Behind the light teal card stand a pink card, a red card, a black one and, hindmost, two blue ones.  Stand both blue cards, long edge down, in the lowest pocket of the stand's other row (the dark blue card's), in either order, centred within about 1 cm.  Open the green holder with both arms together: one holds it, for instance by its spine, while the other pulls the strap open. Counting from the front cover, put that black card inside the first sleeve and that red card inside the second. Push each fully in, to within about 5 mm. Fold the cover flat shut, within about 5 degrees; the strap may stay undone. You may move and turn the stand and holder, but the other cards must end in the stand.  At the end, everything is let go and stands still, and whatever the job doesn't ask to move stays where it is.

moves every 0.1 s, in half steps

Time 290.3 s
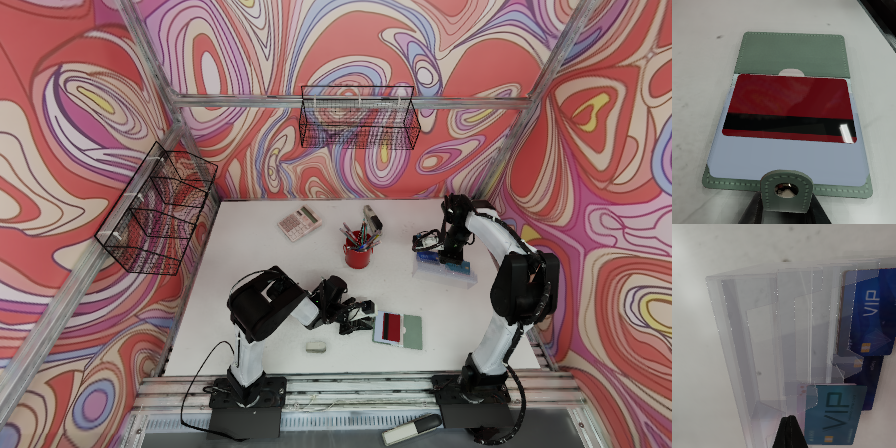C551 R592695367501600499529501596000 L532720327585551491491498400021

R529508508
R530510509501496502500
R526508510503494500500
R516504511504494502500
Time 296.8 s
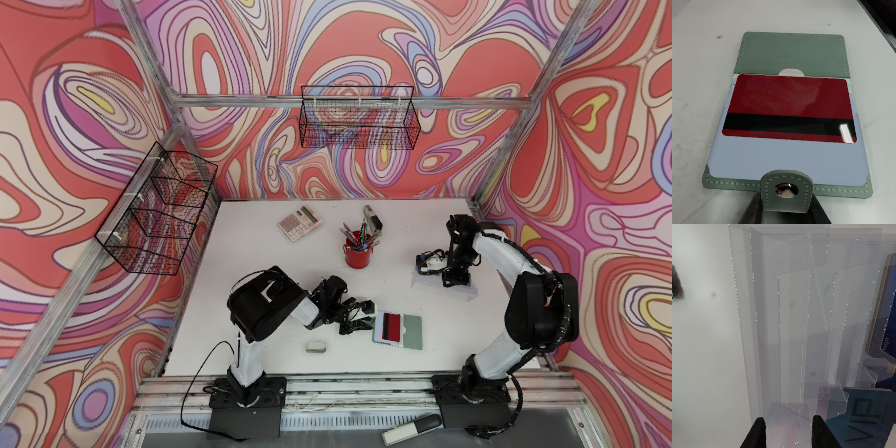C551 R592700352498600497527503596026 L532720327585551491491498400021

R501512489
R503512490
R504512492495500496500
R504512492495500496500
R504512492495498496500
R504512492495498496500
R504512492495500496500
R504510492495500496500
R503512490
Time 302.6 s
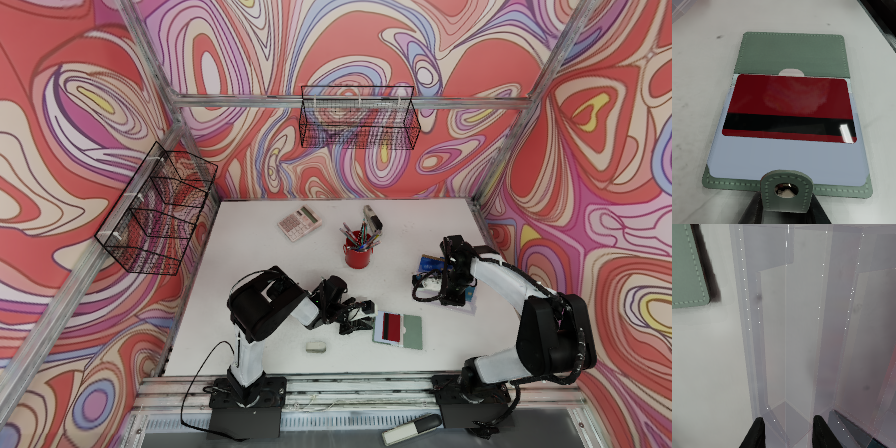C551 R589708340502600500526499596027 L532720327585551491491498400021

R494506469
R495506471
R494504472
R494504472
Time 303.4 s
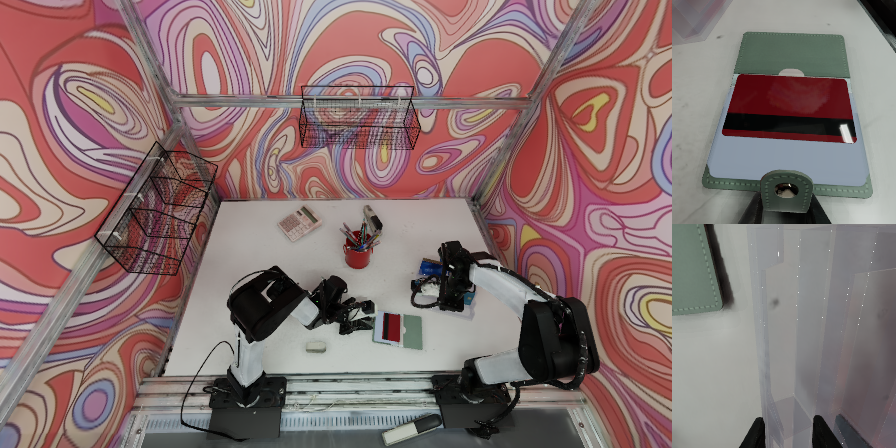C551 R588710337502600500527499596027 L532720327585551491491498400021

R494502469
R494502469
R495502471
R495504471
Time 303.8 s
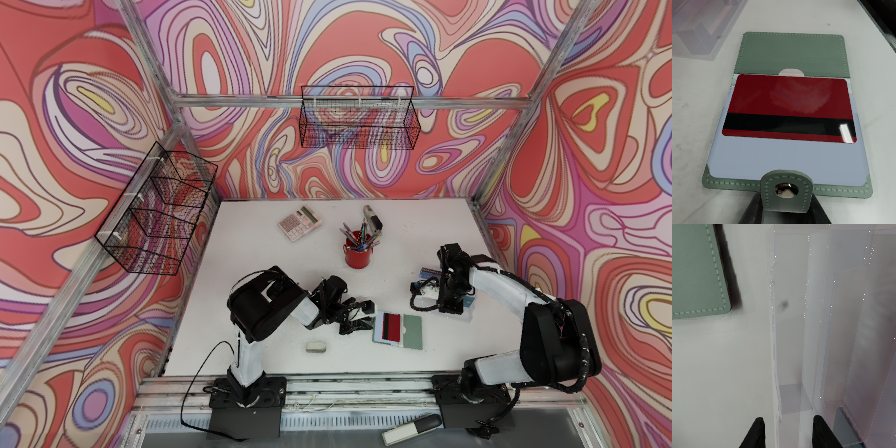C551 R588711336502600501527499596027 L532720327585551491491498400021

R496502472
R496500475
R496498475
R497496477
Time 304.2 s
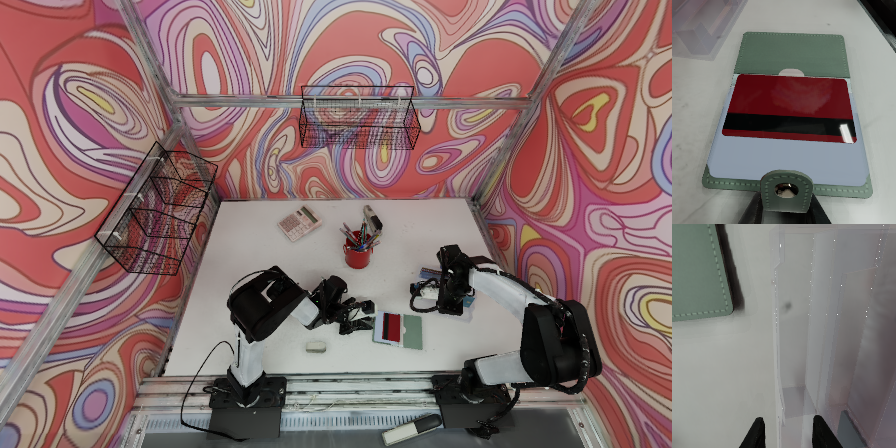C551 R588712335502600501527499596027 L532720327585551491491498400021

R496496475
R498496474
R498496478
R498500481
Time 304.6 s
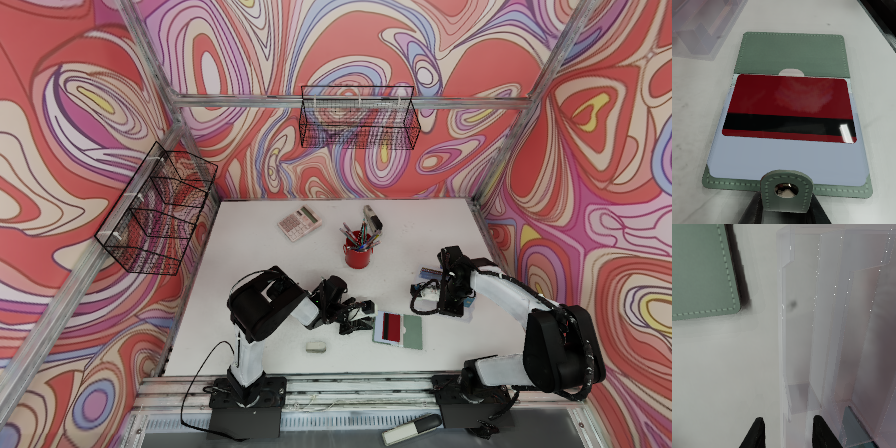C551 R587711334501600502527498596027 L532720327585551491491498400021

R497502487
R498502491
R498500494
hold
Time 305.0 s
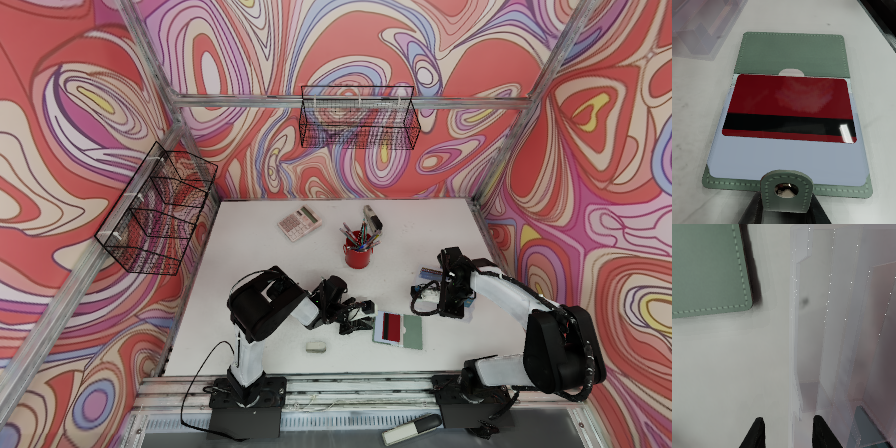C551 R587711333501600500527500596027 L532720327585551491491498400021

hold
hold
hold
R499500493512502499495
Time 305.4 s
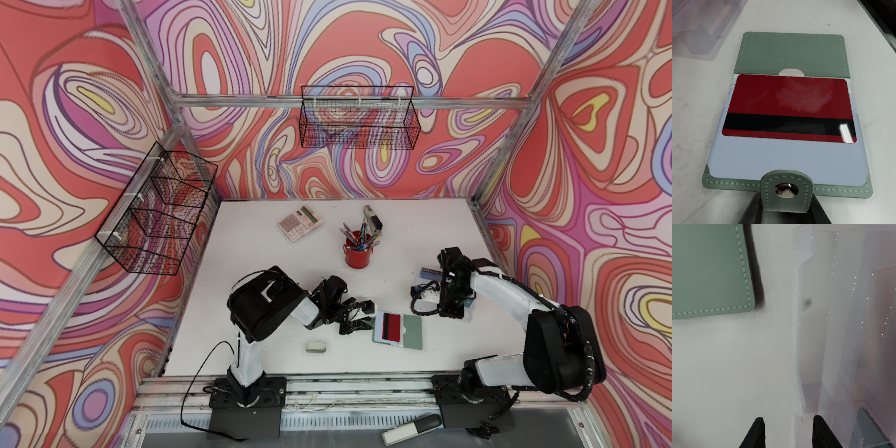C551 R587711332501600500527500596026 L532720327585551491491498400021

R501498484524504494495
R501504484524504494490
R501510502518504494490
R505522516511504494491
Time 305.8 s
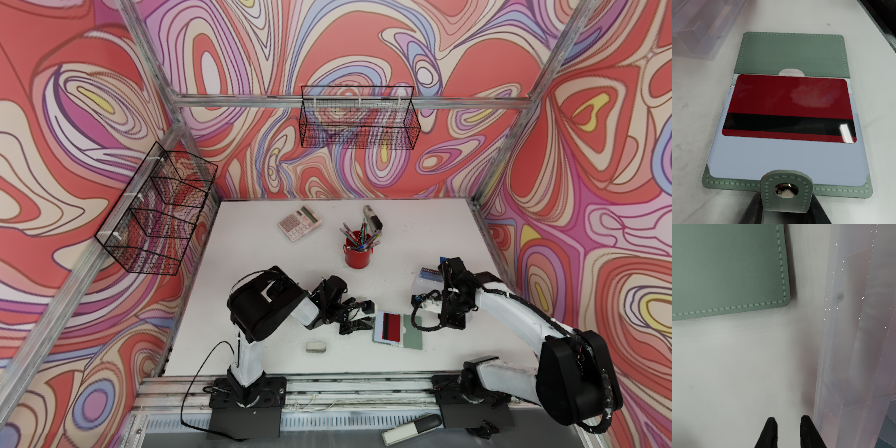C551 R587712327501600506527494596014 L532720327585551491491498400021

R505528519506502495493
R505532519506502495494
R505532519506502495495
R507526525508502497500
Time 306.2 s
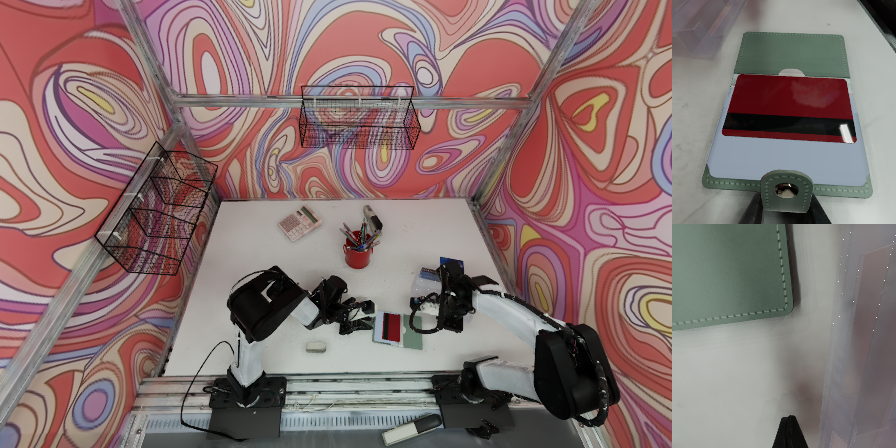C551 R587716327502600506528494596000 L532720327585551491491498400021

R506520531508502497500
R508512537508500497500
R509508538505500496500
R512504541505500496500
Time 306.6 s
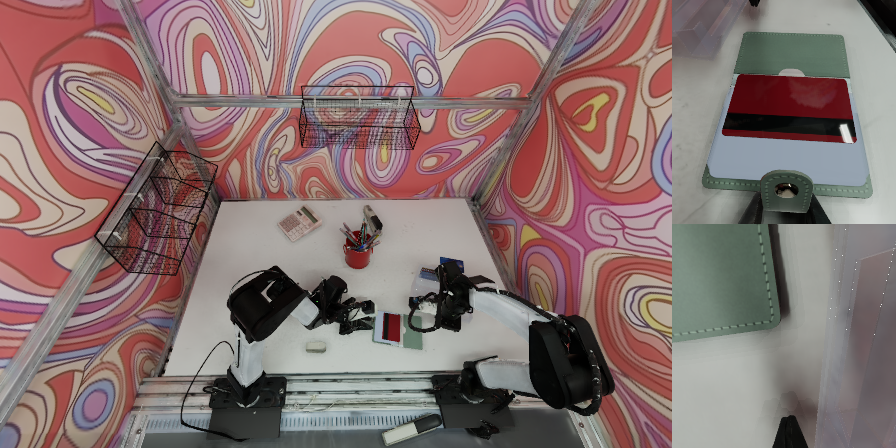C551 R587719328502600505528494596000 L532720327585551491491498400021

R513498546508500497500
R511494553509498498500
R511492553509498498500
R511494550509498498500
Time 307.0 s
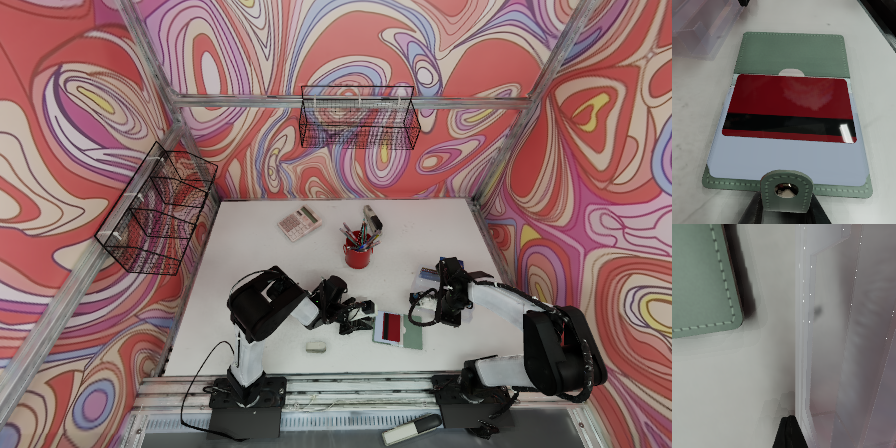C551 R588719332503600505529494596000 L532720327585551491491498400021

R510496548509496498500
R510496548509496498500
R509496554509498498500
R508494549509498498500
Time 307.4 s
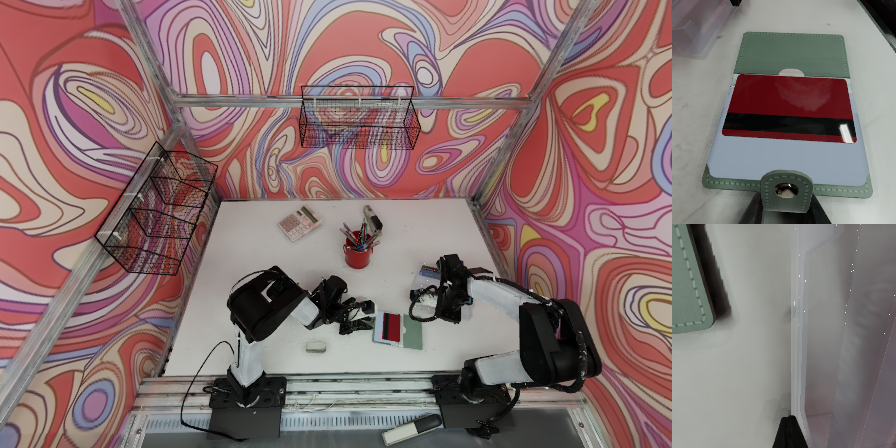C551 R589720335503600505529495596000 L532720327585551491491498400021

R508494542509498498500
R504490528509498498500
R501488514509498498500
R503468510509498498500
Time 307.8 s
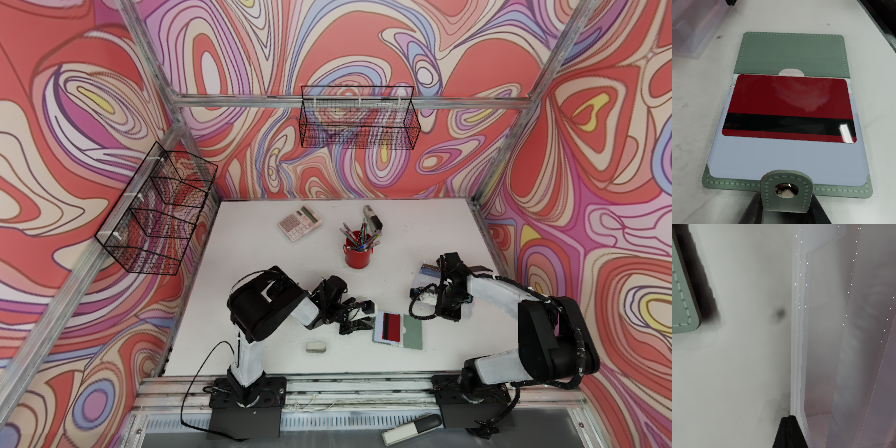C551 R589719336503600505528494596000 L532720327585551491491498400021

R508450504509498498500
R513432500509500498500
R516424501
R522422503
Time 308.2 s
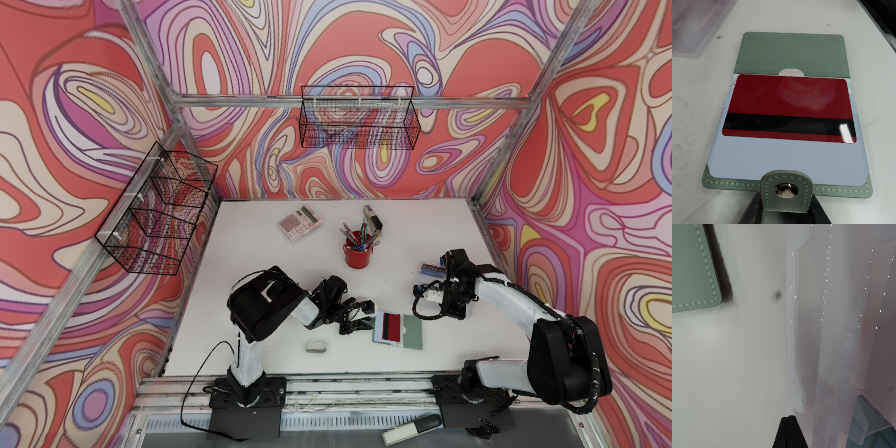C551 R589712335502600510529490595000 L532720327585551491491498400021

R528426504
R535432513
R540436522
R545436531498494497500
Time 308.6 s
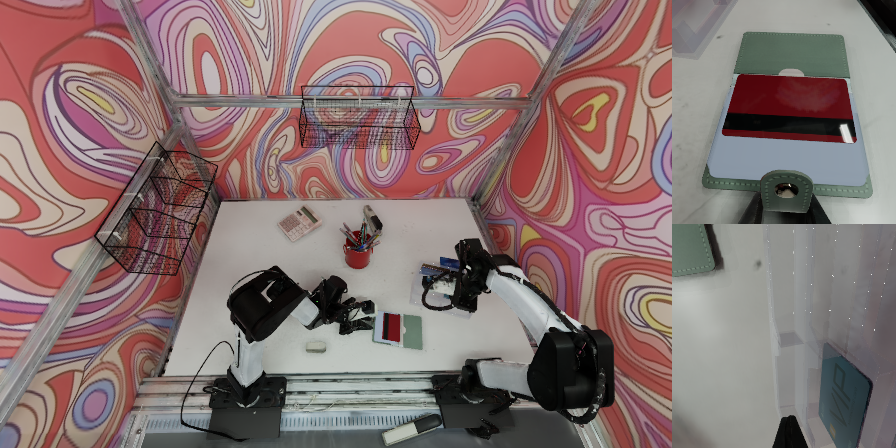C551 R594701336503599510530490595000 L532720327585551491491498400021

R543440532498494497500
R540450535496492498500
R539458533496492498500
R534470537497494500500
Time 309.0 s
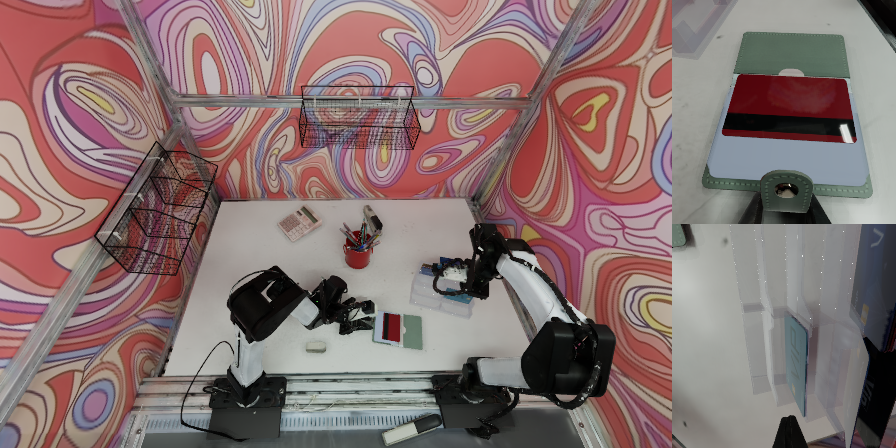C551 R601692343503599510530489595000 L532720327585551491491498400021

R529480538497494500500
R523488536
R516492528
R514492527
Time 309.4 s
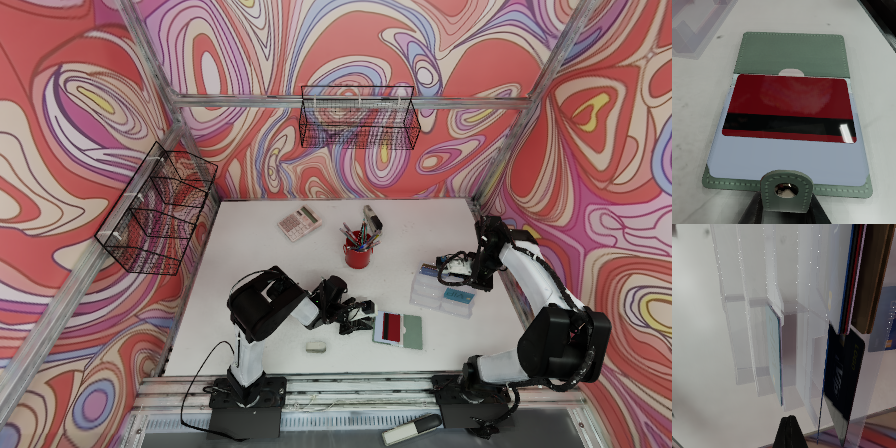C551 R603690346503600509529491595000 L532720327585551491491498400021

R514492527
R515492529
R518494529
R518494529
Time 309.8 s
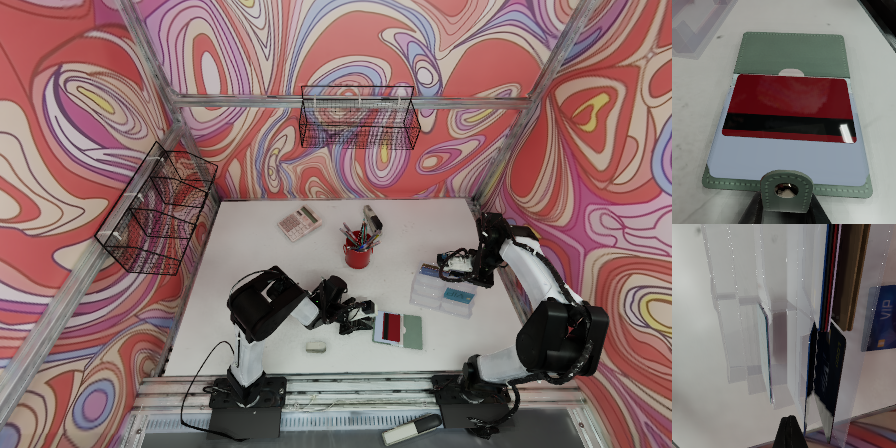C551 R605690349503600509529491595000 L532720327585551491491498400021

R518492529
R514494525
R509494518
R508496514
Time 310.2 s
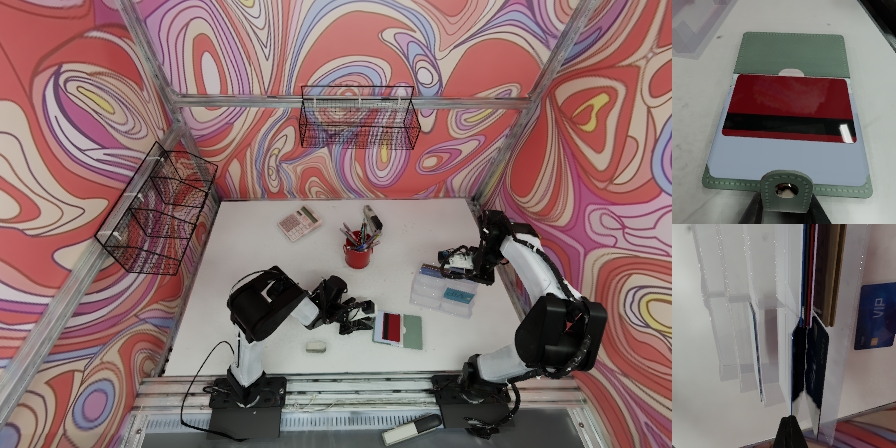C551 R605689350503600509529491595000 L532720327585551491491498400021

R508496514
R509496515
R509496515
R507498512
R503500508
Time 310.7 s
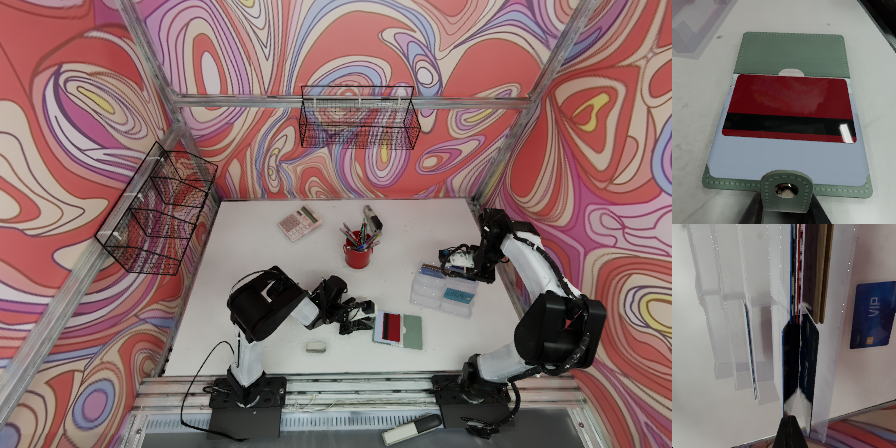C551 R606689351503600509528491596000 L532720327585551491491498400021

R502500506
R502500503
hold
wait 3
R498502501503502498514
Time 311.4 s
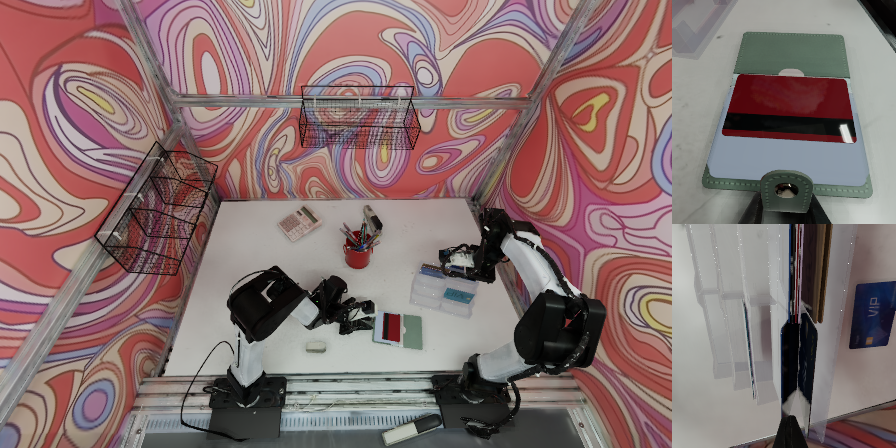C551 R606689351503600509528491596002 L532720327585551491491498400021

R497506502506502498514
R494510502508504497509
R494514499510504497500
R493510498512506496500
